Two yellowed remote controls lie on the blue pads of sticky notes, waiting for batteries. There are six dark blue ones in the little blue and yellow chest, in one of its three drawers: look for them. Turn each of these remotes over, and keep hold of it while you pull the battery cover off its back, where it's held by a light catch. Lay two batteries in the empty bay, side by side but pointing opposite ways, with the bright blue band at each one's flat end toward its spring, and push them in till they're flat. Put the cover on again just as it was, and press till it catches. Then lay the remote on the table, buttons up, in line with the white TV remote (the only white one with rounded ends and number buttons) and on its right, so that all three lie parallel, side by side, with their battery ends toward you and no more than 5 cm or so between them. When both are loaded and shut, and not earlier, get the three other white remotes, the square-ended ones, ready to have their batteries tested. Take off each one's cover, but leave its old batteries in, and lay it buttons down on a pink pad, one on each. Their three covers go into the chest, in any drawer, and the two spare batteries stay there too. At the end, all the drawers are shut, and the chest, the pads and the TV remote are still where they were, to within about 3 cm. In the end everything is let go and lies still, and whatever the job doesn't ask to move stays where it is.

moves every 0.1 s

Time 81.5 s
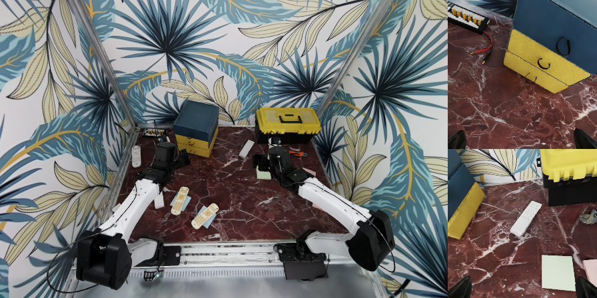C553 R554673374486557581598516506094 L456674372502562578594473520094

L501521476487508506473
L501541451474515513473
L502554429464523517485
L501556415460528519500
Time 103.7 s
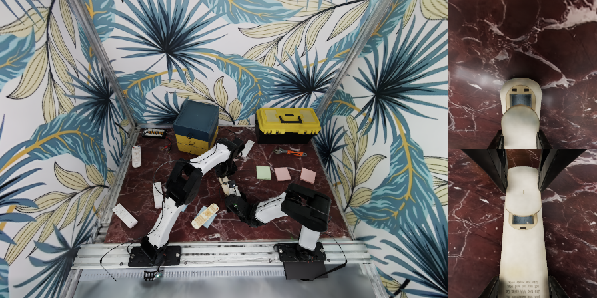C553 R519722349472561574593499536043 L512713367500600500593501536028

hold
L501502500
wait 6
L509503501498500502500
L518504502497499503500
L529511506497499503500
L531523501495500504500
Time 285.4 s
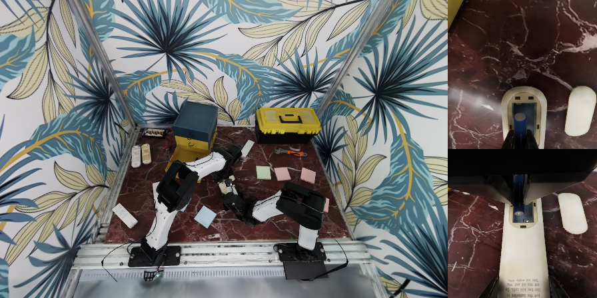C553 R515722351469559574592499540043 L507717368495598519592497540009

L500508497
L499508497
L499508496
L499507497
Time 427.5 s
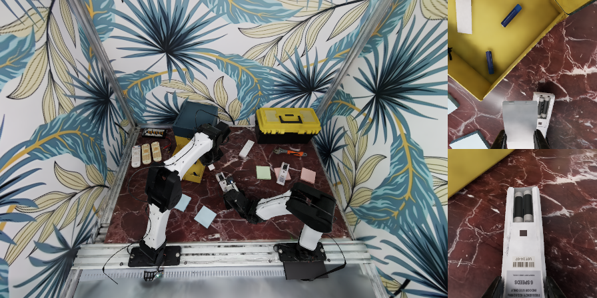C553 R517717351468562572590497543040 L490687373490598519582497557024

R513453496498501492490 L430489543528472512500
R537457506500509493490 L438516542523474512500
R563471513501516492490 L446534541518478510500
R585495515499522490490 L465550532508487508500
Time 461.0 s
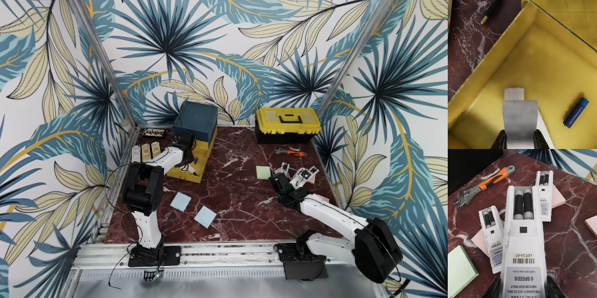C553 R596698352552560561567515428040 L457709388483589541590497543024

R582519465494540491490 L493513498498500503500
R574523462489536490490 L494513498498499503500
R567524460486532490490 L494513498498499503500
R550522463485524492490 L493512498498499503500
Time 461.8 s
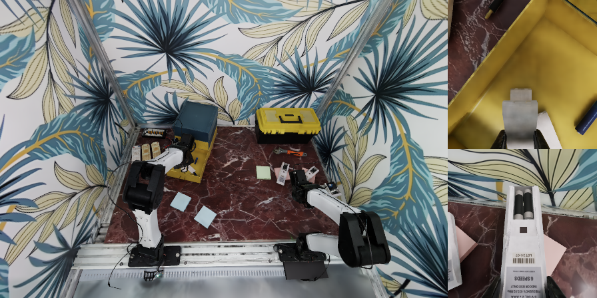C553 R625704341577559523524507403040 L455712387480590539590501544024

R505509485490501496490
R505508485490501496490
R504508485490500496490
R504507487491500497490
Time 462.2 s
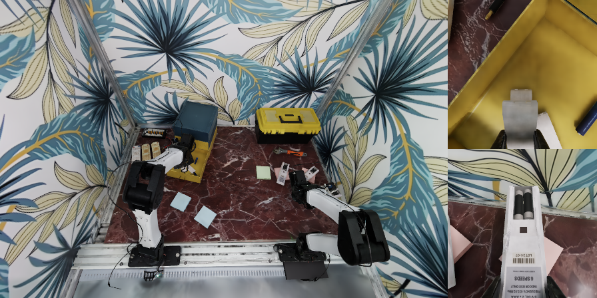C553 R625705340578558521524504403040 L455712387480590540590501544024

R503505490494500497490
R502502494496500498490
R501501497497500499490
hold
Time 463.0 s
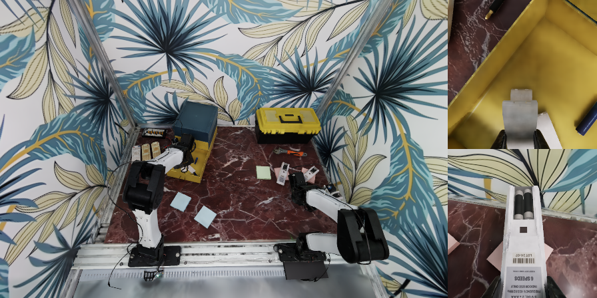C553 R626706337580557518523498403040 L455712387480590540590501544024

R500499502
R499499502
R499499502
R499499502
R499499502
L500499500500500500514
L500499500500500500513
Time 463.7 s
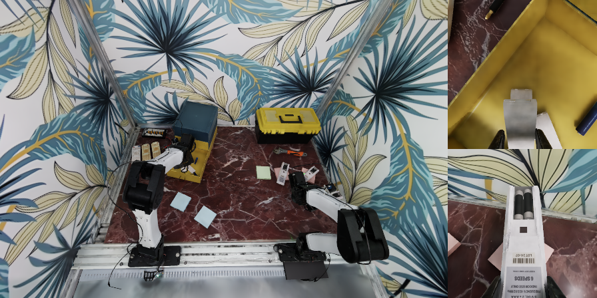C553 R626706337580557518523498403040 L455712387480590540590501544032

L500499500500500500509
hold
hold
hold
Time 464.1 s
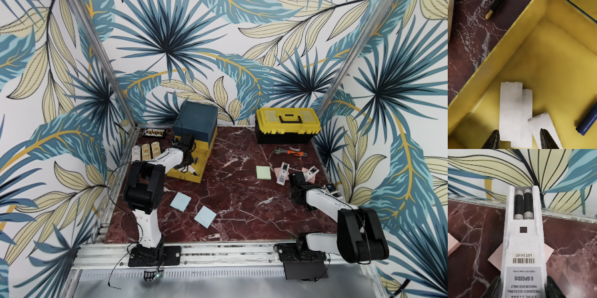C553 R626706337580557518523498403040 L455712387480590539590501544036

L500483497499501500500
L500466494497501499500
L505444502503504495500
L512425513511506490500
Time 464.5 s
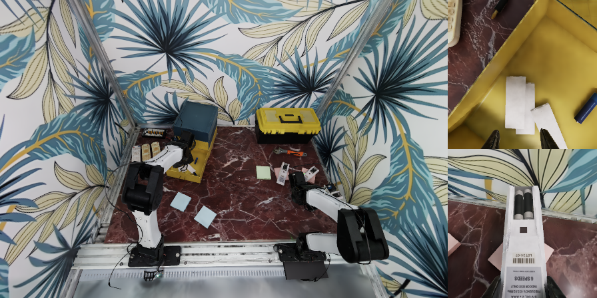C553 R626706337580557518523498403040 L455705386481591538591501542036

L515431512521513486516
L514446509528518484516
L510467497528521488509
L509476495529522491500
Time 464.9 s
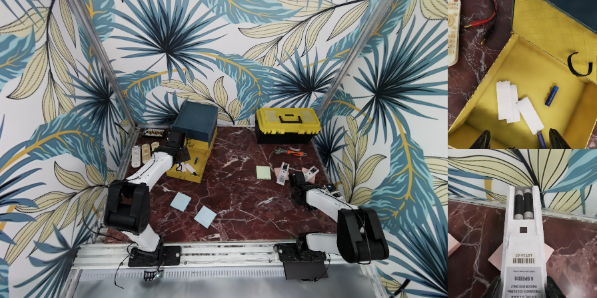C553 R626706337580557518523498403040 L456693383497582557595484528052

L510477495530523495500
L510475494532523497500
L508475490533523501500
L507476486534522504500
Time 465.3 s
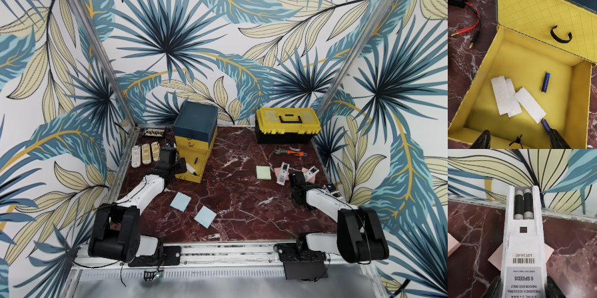C553 R626706337580557518523498403039 L456695374509569572598481506052

L505480483534521507500
L504481481534520509500
L503483481534517510500
L502484481534514511500
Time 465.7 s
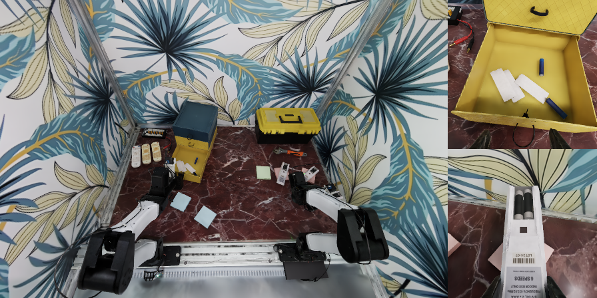C553 R626706337580557518523498403039 L455699363516554583599491487052

L503490486530511509500
L503495491525507507500
L504495501520505503500
L504495507516503500500
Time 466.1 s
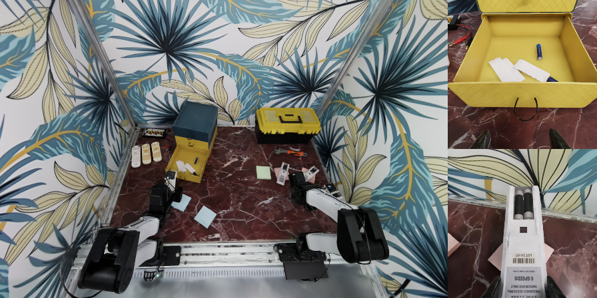C553 R626706337580557518523498403039 L455708356517546587598501481052

L504491512514501498500
L505488513513501497500
L505487513512501497500
L506489512511501496500
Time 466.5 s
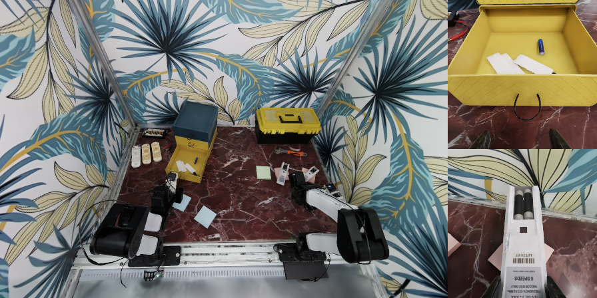C553 R626706337580557518523498403039 L455712357517544588598501481052

L506491512510501496500
L506492512509501497500
L506492512508501497500
L506493511507501497500
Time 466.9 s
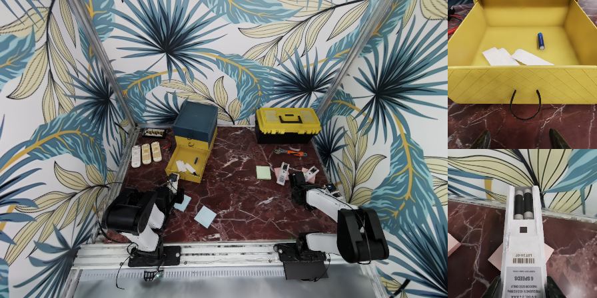C553 R626706337580557518523498403039 L456716358517545588598501480052

L505495510505501497500
L504496509504501498500
L504491510505501498500
L504489510506501497500
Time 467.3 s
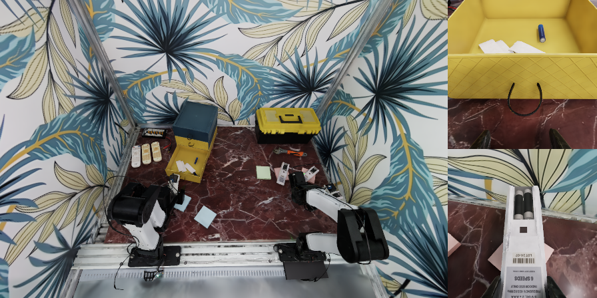C553 R626706337580557518523498403039 L456719358517547587598501480052

L504487509506501497500
L504488509506501497500
L504487509506501497500
L504487509506501498500
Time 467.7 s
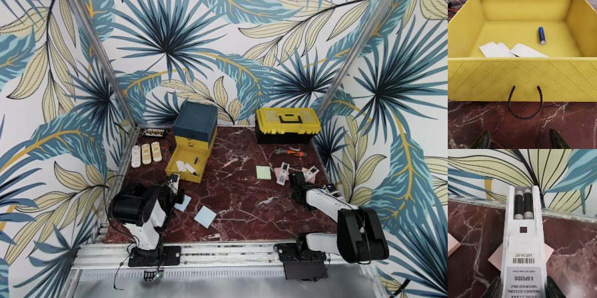C553 R626706337580557518523498403039 L456718359517546587598501481052

L503489507505501498500
L502493504504501498500
L502497502
L503499500
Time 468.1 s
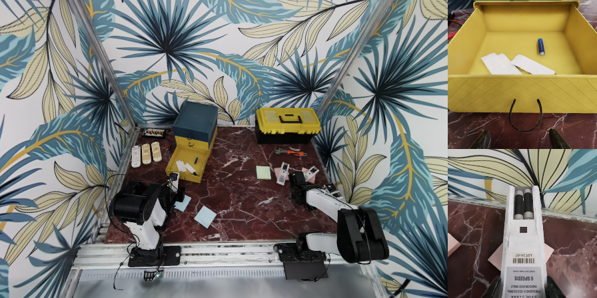C553 R626706337580557518523498403039 L456716360518542589598500480052

L502499499
hold
hold
hold
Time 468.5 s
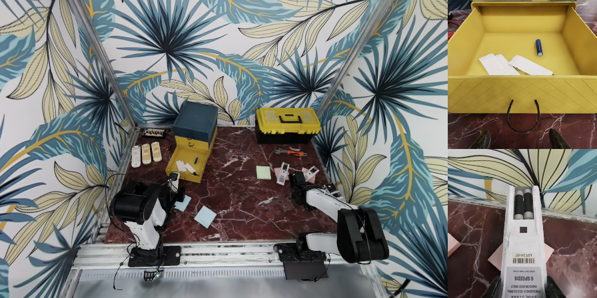C553 R626706337580557518523498403039 L457716360519541589598500480052

hold
hold
R498511507505500500490 L503503509500499501500
R496523514510500500490 L506505518
R496535511509501500490 L506506521
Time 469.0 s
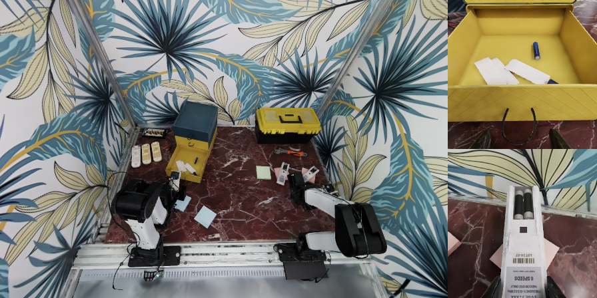C553 R626710339580557518523500403039 L459716363520541589598499478052

R496540506506500499490 L503507518498498501500
R497532500502500499490 L499506509498498501500
R498524496499499498490 L497506503498498501500
R498511497 L497508500497498501500
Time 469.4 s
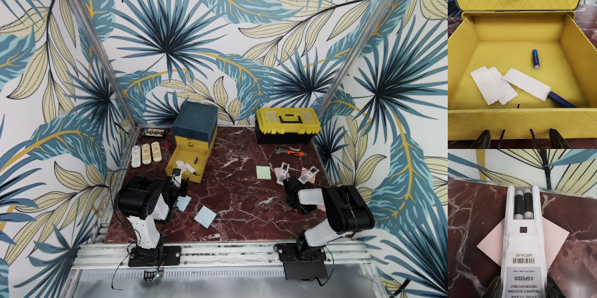C553 R625721338580558517523498403039 L459715367521539590598499478052

R499505498 L497507500497498501500
R499502498 L497507500497498501500
R500502496 L497507500497498501500
R500502495 L497506500498498501500
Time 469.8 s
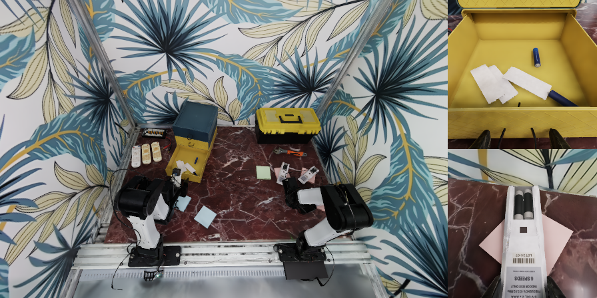C553 R625721339580557518523499403039 L459716367520540589598499478052

R500502495 L498505500
R500502496 L498504500
R500502497
R500501498
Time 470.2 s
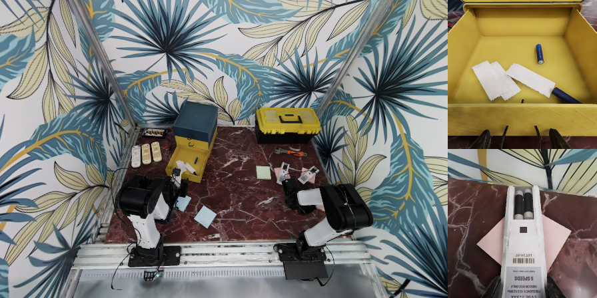C553 R625722338581556519523499403039 L459717367519542589598500480052

R500501498
hold
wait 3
R500501499499500501518 L501500500500500500460
R500501499499500501518 L501500500500500500460
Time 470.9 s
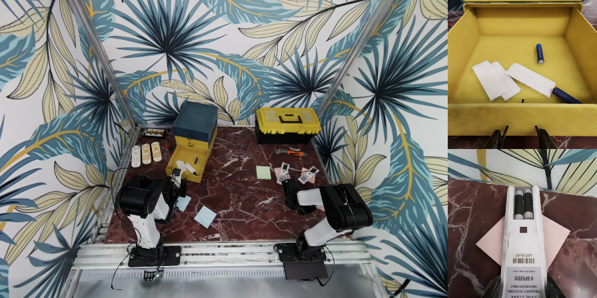C553 R625722338581556519523499403047 L459717367518542589598500480032

R500501499499500501516 L501500500500500500467
L500500500500500500471
L500500500500500500470
L500500500500500500470
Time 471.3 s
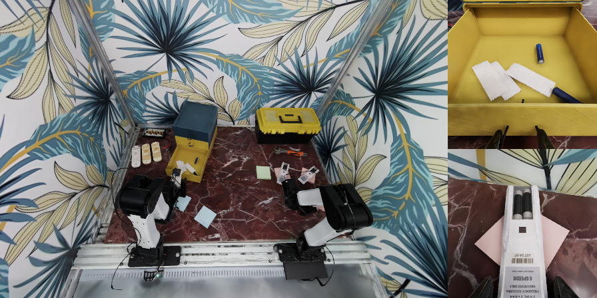C553 R625722338581556518523498403056 L459717367518542589598500480031

R497481493496501500500 L497520486490500502490
R495462486493502499500 L495539473481500504490
R493459493497501500500 L497537483483500503490
R493467499501500500500 L499533494484500503490
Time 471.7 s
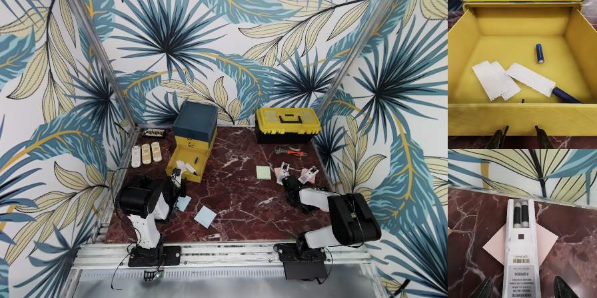C553 R623713337581557517523497403056 L459717367519542589598500480031

R496485499500500500500 L501535503484500503490
R497494501501500500500 L502538507482500504490
R498494505 L502540506481499504490
R498494507504500500500 L502541506481499504490
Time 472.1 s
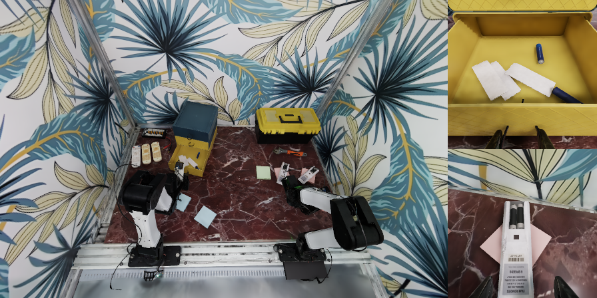C553 R623712335581557516523495403056 L461717377519542589598500479031

R498494507504500500500 L502541506482499504490
R498494507504500500500 L502539508483499504490
R498494507503499500500 L502539508483499504490
R498494507503499500500 L502538508483500504490
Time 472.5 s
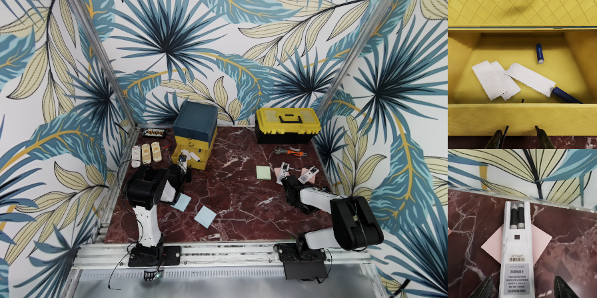C553 R623711336581557516523496403056 L463717387519542589598500480031

R498495506503500500500 L502539508483500503490
R499496505 L502539509484500503490
R500497502 L502539510484500503490
L502539510484499503490
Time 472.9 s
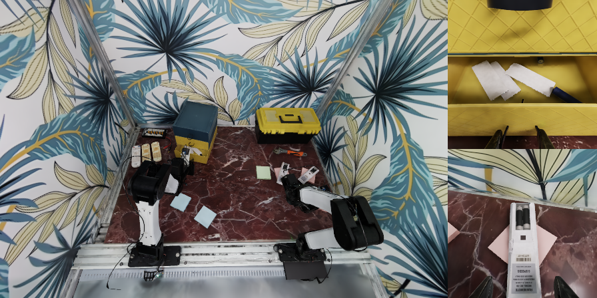C553 R622710337581557518523498403056 L465717398519542589598500479031

L502540510484499503490
L502540510484499503490
L501540506485499503490
L500540502485499503490
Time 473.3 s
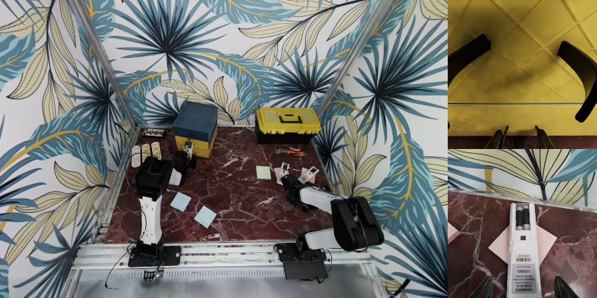C553 R622710337580557518523498403056 L468717407519542589598500479031

L498539493486499503490
L497539488486500503490
L498520491493500501490
L499502498500500500490
L499502498500500500522
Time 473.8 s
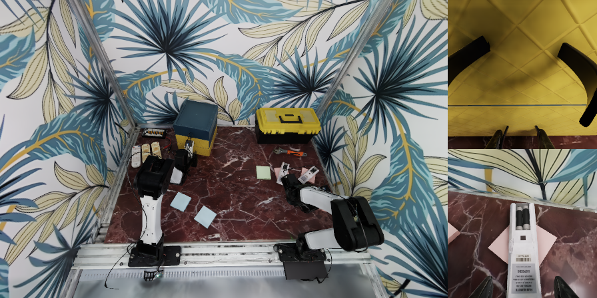C553 R622710337580557518523498403056 L468717409518541589598500480031

L499503498499500500522
L499503498499500500520
L499503498
L499503498
L499503498
L499503498
L499503498
L499503498
L499503498
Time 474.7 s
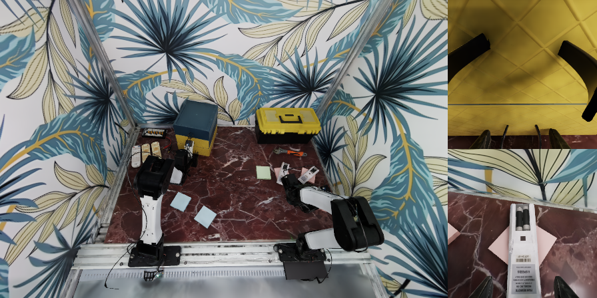C553 R622710337581556518523498403056 L468717409518542589598500480051

L500502498
hold
hold
L495500481
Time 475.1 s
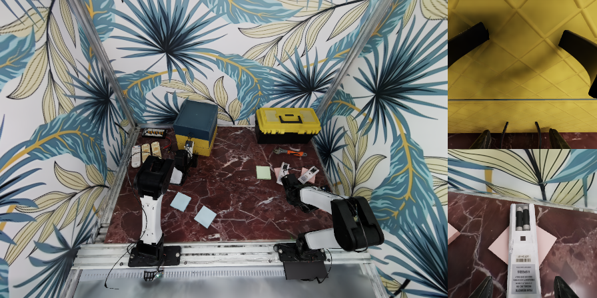C553 R622710337581556518523498403056 L468718408518543589598500480051

L491500462
L489492452500500500500
L490474458503500499500
L493467475505500499500
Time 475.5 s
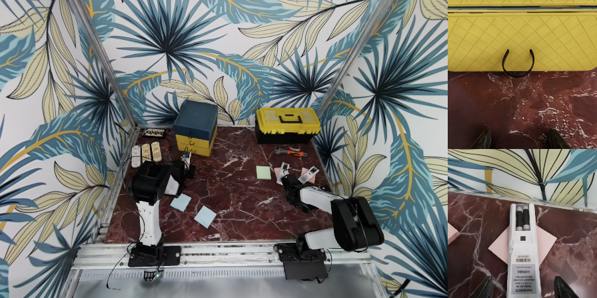C553 R622710337581556518523498403056 L465721391518549586598500480051

L496461490508500499500
L498466502508500499500
L498477503506500499500
L498486502504500499500
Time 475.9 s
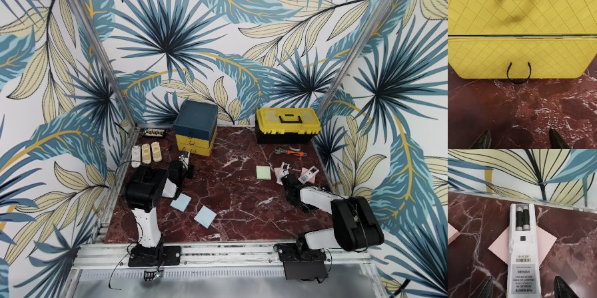C553 R622710337581556518523498403056 L464715390518545588598500480051

L498489502503500500500
L499488503503500500500
L499487504504500499500
L499487504504500499500
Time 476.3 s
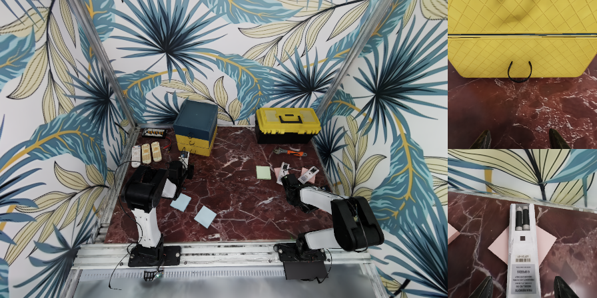C553 R622710337581556518523498403056 L464715389518544588598500480051

L499489503503500499500
L501492502
L502495501
L502498501
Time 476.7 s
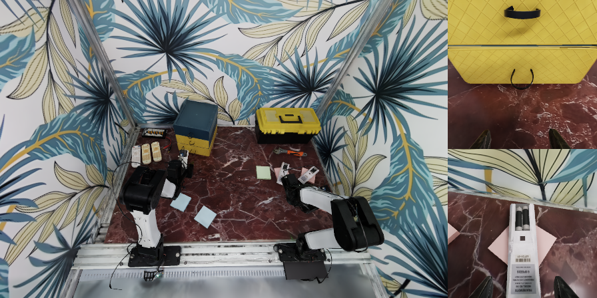C553 R622710337581556518523498403056 L464712390518542589598500480051

hold
hold
hold
hold
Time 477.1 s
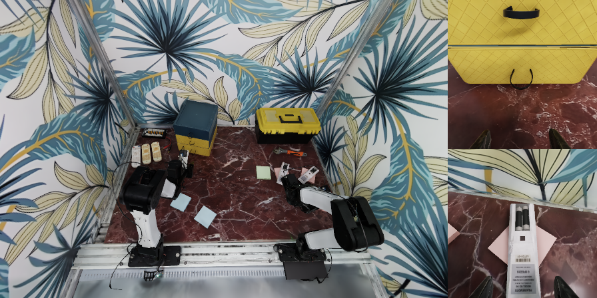C553 R622710337581556518523498403056 L464712390518542589598500480051

hold
hold
hold
hold
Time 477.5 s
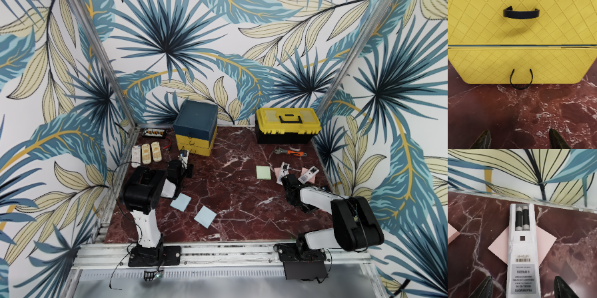C553 R622710337581556518523498403056 L464712390518542589598500480051

hold
hold
hold
hold
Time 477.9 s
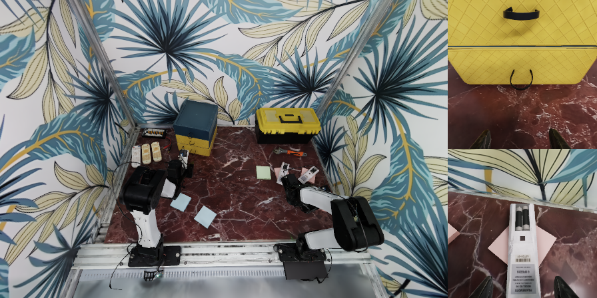C553 R622710337581556518523498403056 L464712390518542589598500480051

done
